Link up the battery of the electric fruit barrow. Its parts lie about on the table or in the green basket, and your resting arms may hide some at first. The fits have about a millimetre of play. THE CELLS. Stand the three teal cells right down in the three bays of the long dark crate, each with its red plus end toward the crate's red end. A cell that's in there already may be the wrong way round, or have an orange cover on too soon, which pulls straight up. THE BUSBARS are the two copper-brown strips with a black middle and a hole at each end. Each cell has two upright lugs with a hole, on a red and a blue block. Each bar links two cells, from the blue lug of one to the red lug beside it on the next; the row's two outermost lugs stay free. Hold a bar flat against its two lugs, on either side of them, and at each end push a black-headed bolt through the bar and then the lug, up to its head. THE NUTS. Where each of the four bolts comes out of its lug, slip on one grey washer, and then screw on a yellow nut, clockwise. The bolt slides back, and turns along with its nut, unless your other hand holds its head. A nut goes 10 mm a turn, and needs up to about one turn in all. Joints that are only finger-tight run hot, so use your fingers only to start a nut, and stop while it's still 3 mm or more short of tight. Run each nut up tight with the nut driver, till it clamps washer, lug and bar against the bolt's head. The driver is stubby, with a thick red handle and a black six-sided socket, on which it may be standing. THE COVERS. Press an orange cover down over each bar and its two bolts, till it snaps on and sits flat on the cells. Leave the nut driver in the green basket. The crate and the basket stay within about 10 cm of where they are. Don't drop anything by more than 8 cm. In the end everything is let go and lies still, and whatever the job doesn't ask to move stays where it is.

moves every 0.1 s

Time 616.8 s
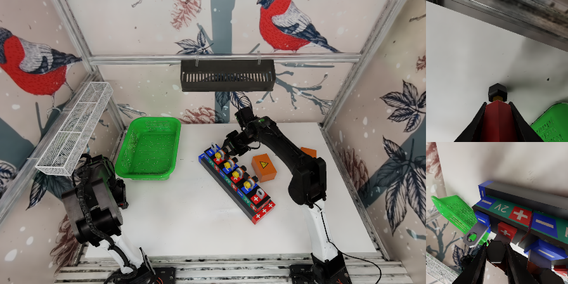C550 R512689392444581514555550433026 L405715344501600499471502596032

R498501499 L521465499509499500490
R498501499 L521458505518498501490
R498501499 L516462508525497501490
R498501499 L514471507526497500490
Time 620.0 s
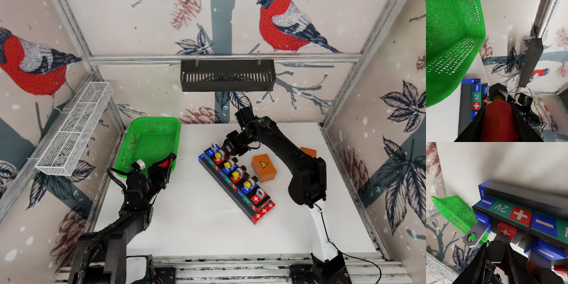C550 R512689392444581514555549433026 L459678372537512592511401509032

R498501499 L526485511514502501490
R498501499 L525481510516504500490
R498501499 L528477511517506499490
R498501499 L537482512516509498490
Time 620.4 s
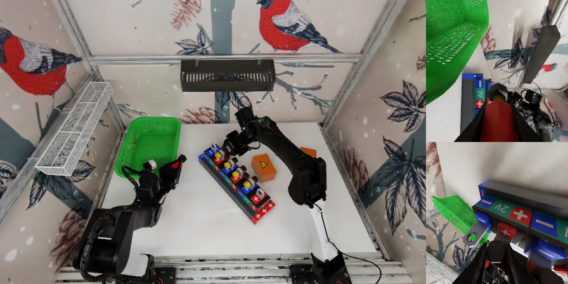C550 R512689392444581514555549433026 L468684375542513590512401509032

R498501499 L531478509515509498490
R498501499 L530478504516513497490
R498501499 L533479501516518495490
R498501499 L529480500514516496490
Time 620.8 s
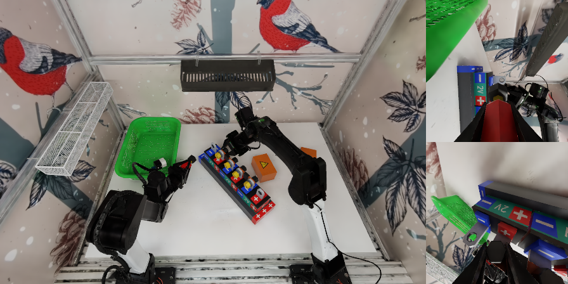C550 R512689392444581514555549433026 L477689377552512584511401507032

R498501499 L530483496513519495490
R498501499 L531481492513522494490
R498501499 L534485492512525494490
R498501499 L532488490511525495490
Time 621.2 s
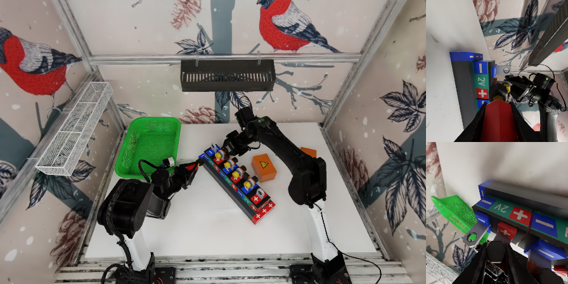C550 R512689392444581514555549433026 L484692377567510573509401506032

R498501499 L529485489511523495490
R498501499 L521481490512517496490
R498501499 L518479494511511496490
R498501499 L516478498511507497490
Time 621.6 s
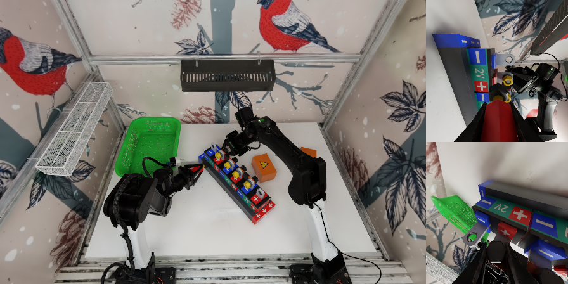C550 R512689392444581514555549433026 L489693375577508563507400504032

R498501499 L515478502511504497490
R498501499 L513480501510503497490
R498501499 L512482502509502497490
R498501499 L510483503509501497490
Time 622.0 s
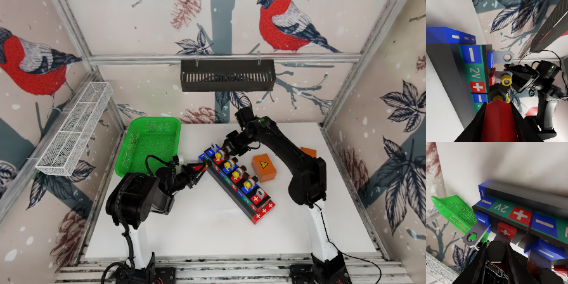C550 R512689392444581514555549433026 L492692376579506561507400502032

R498501499 L511482505509501498490
R498501499 L510482505509501498490
R498501499 L508483504508500498490
R498501499 L505486502507500498490
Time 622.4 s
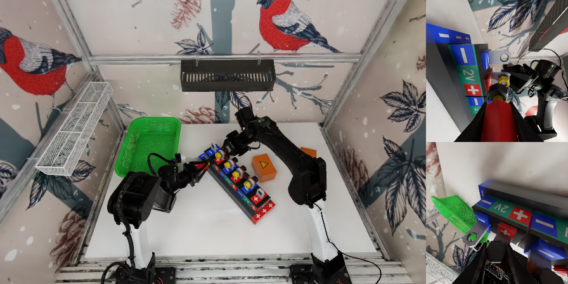C550 R512689392444581514555549433026 L494691377579505561506400500032

R498501499 L504488501507500498490
R498501499 L503488501507500498490
R498501499 L503488501507500498490
R498501499 L503486501507500498490
